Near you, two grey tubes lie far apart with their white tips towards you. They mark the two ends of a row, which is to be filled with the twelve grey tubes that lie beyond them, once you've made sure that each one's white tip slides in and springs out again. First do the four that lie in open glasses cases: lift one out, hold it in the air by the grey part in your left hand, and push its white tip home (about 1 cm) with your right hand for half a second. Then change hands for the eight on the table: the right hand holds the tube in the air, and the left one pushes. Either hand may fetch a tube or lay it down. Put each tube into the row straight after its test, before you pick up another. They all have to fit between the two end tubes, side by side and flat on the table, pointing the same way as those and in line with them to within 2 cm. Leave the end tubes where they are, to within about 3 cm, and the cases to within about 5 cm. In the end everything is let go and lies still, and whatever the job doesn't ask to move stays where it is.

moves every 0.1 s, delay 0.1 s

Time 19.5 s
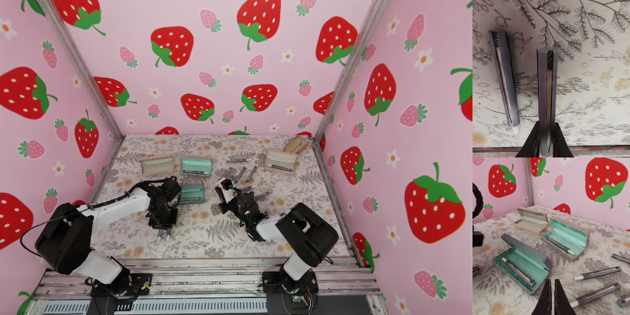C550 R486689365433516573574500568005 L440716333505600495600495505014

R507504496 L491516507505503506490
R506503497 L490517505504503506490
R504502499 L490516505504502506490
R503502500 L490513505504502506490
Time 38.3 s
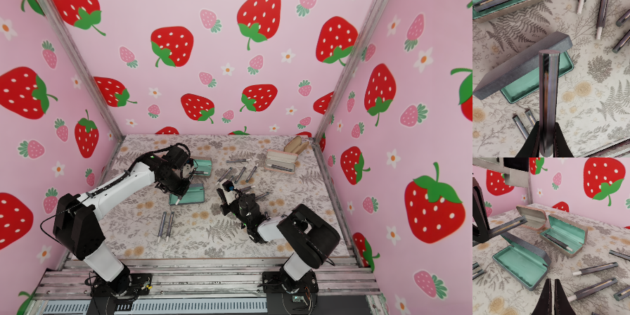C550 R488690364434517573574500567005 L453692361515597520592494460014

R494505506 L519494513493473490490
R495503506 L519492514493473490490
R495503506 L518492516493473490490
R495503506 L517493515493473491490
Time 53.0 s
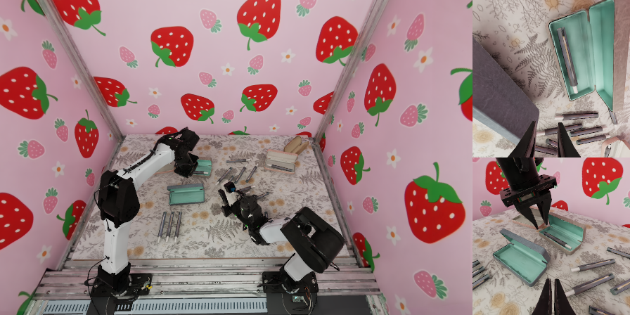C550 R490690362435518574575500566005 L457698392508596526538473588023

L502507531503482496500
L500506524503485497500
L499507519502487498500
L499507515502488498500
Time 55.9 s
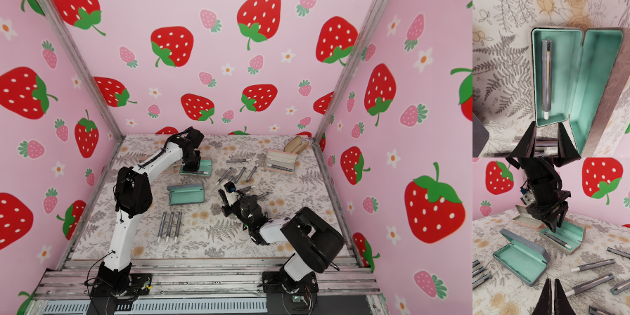C550 R490690362435518574575500566005 L458707405504595531507469595023

L500516507498501501500
L502508508
L503501508
L503500506501502499500
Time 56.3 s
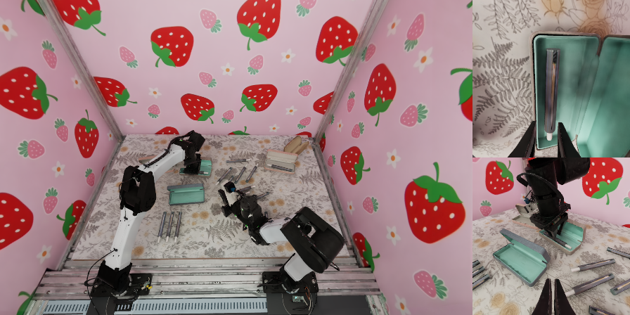C550 R490690362435518574575500566005 L457715407502596528506472596023

L502501506
L502504506500502500500
L502504505
L503500504
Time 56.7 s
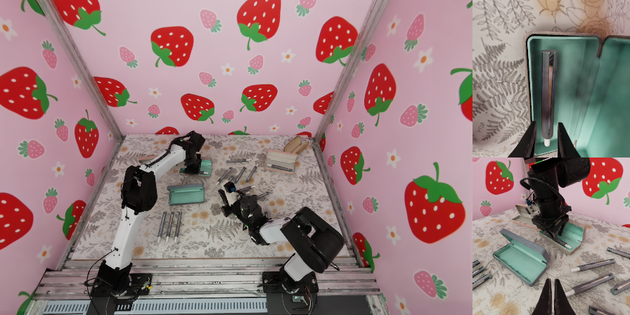C550 R490690362435518574575500566005 L457717408502596527506473596023

L502497502
L502494502
L502494501
L502494501
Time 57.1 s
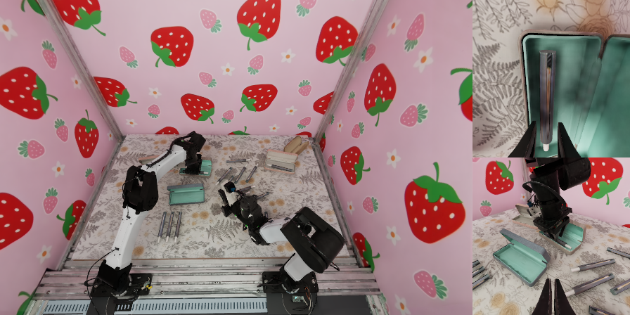C550 R490690362435518574575500566005 L457718409502596527507473596023

L502496500
L501496500
L501498499
L501499498
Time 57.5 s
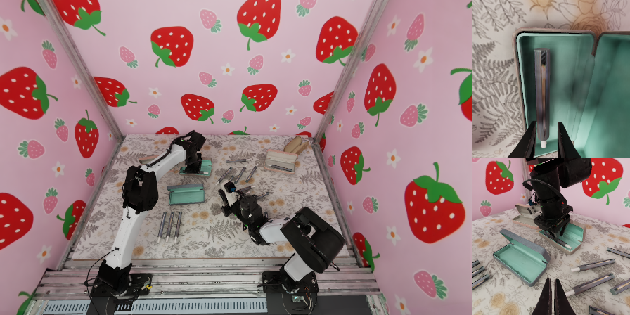C550 R490690362435518574575500566005 L458717409502596528508472596023

hold
hold
hold
hold
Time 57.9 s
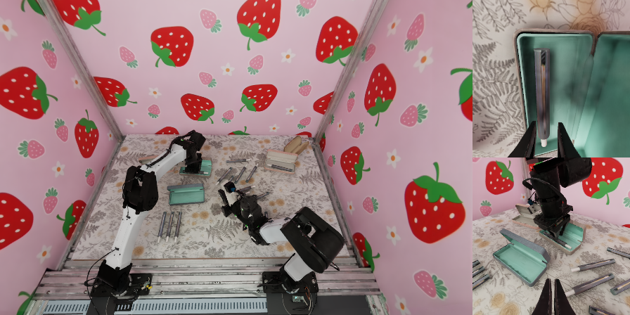C550 R490690362435518574575500566005 L458717409502596528508472596023

hold
L501505500498500499500
L501509500
L501511501
L500512501498499501500
L500512502
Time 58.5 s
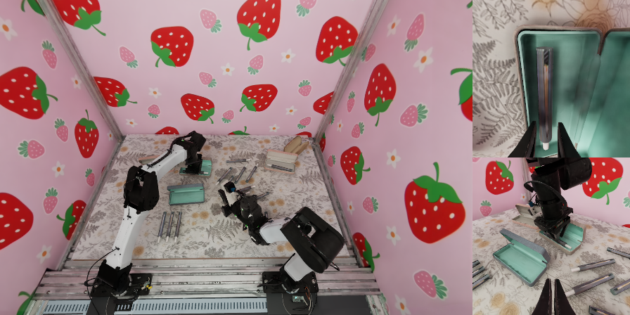C550 R490690362435518574575500566005 L458718409502596526508474596023

L500512503
L500511502499499501500
L500507502
L499506502
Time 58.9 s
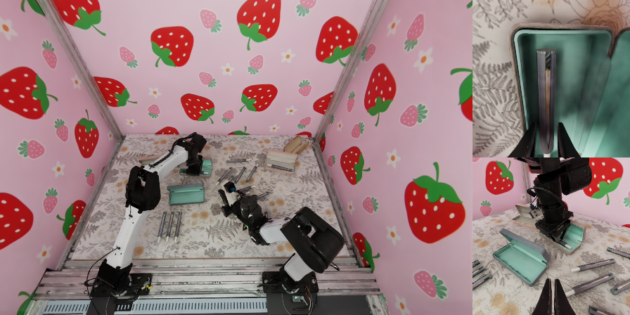C550 R490690362435518574575500566005 L458721409502597525508475596023

L499504500
L499503500
L499503500
L499503500
L499503500
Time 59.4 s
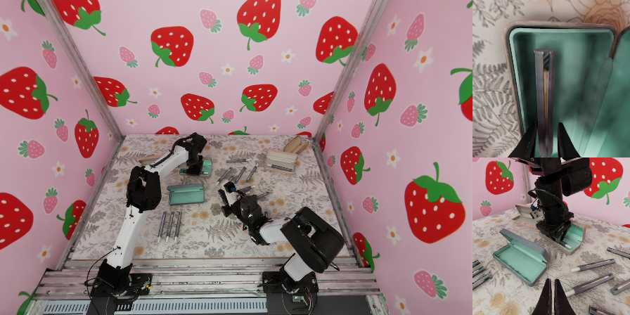C550 R490690362435518574575500566005 L458722410502597525508475596023

L499503500
L499503500
L499503500
L499503500
L499503500
L499503500
L499503500
L499502500500500500477
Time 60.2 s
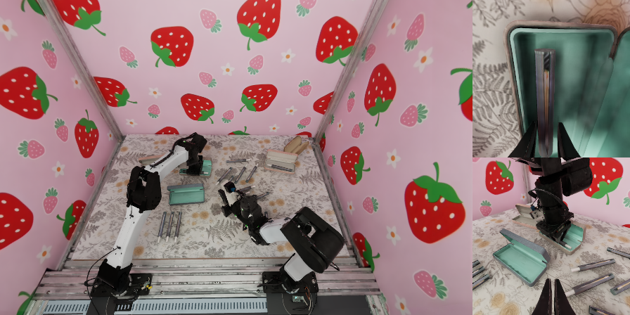C550 R490690362435518574575500566005 L458722410502597525508475597023

L499502500500500500477
L499501501500500500486
L499501501500500500486
L500501501500500500486
hold
R499500501 L500486501503500499490
R498501502 L500471501505500498490
R498502503 L500457501508500497490
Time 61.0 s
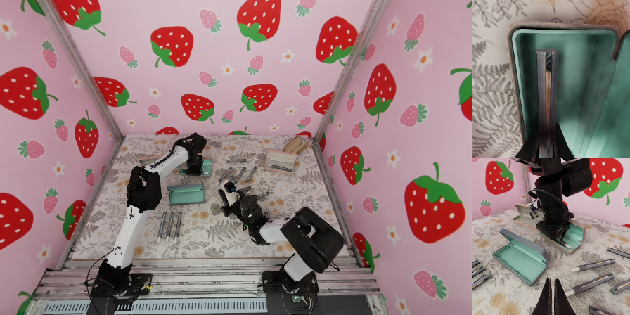C550 R490690362435518574575500566005 L458722409502597525508475597014

R498500502 L500457501507500497490
R496496504 L502445498506507496490
R495494505 L505433497505514494490
R494495507 L511427488504521493490
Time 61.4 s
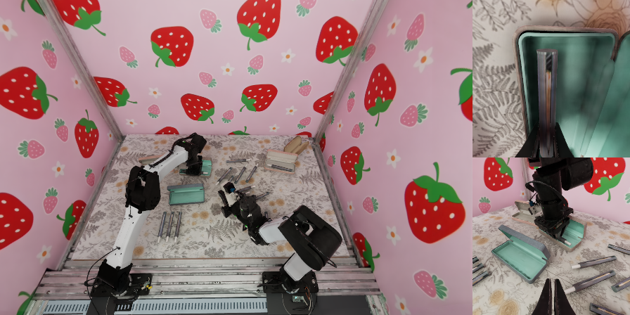C550 R490692362435520573575500566005 L458721409502597524510476597014

R493493508 L516424481503525491490
R492491509502500501500 L521432470501528491490
R492489509 L524441464500529491490
R492491509 L526451460499530491490
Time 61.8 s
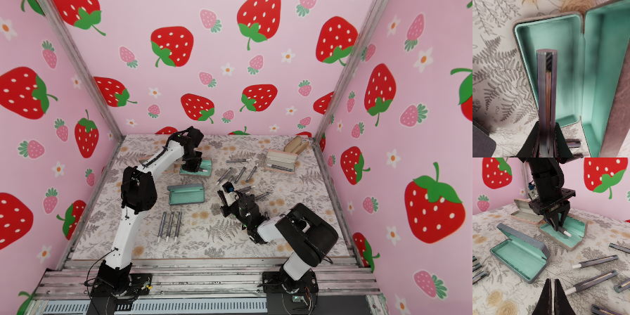C550 R489693364435521573575500566005 L460709405510597522527476593014

R493495508 L528459455498530492490
R494497506 L524464465499523493490
R494496506 L523465468500522492490
R494495507 L520464471501520492490
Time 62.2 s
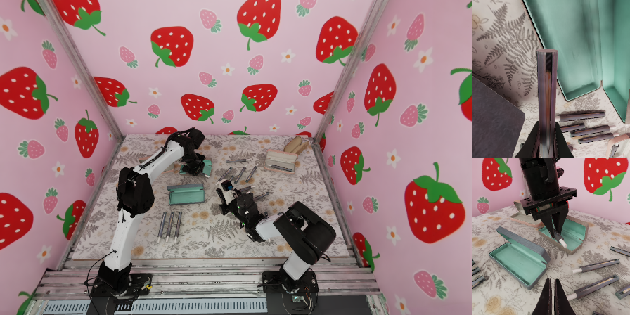C550 R487693365435520573575500566005 L465706395518598513547480586014

R494495507 L518464470501519492490
R495495506 L516462477502515493490
R495495505 L516462478503514492490
R496495505 L514464480503512493490
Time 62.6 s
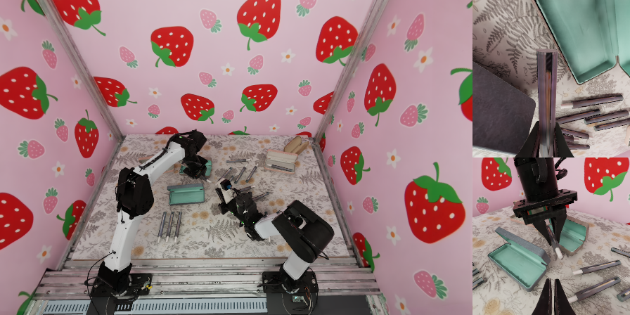C550 R486693366435521573575500566005 L468706390521598507558482579014

R495494505 L513464481503512493490
R495493505 L513464482503511493490
R495493505 L513465482503510493490
R496494505 L512465482502510493490
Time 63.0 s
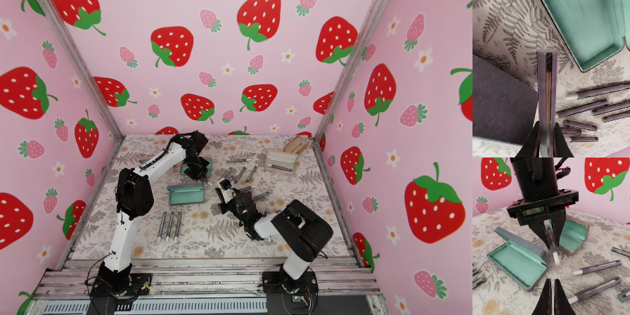C550 R486693366435521573575500566005 L470705387523597504564482574014

R496495505 L512464481502510493490
R496495505 L510464483503509493490
R496493504 L509464486503507493490
R496492504 L508465488504505493490
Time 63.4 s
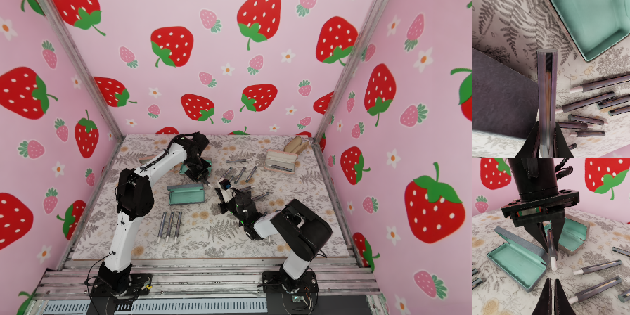C550 R486694367435521573575500566005 L471705384524597501569482571014

R496492504 L507466490504504494490
R497494504 L507466490504503494490
R498497502 L508466492504503494490
L507469493504503494490
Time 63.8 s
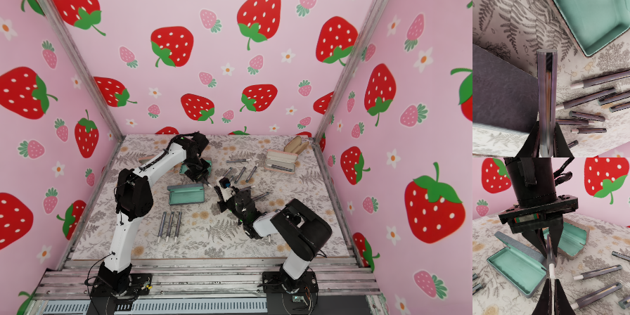C550 R485692368435519574575500566005 L472703383525597501569481569014

L504477494503502496490
L502487497502501498490
L500497499
L500504500
